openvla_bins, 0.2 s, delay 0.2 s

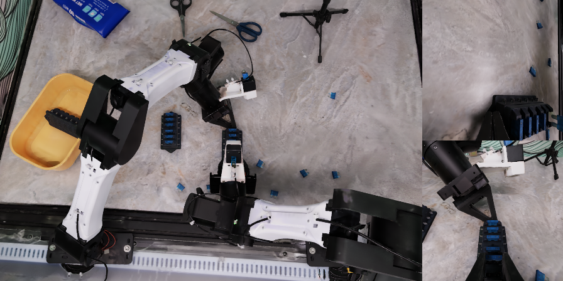R 51 33 808, 5 -76 65, 100 2 -5, 17. L 53 -40 880, 58 63 52, 7 60 -80, 0. Camera 845, -3 -31 -95

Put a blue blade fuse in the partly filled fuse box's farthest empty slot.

128 128 128 128 128 128 7 128 128 128 128 128 128 1
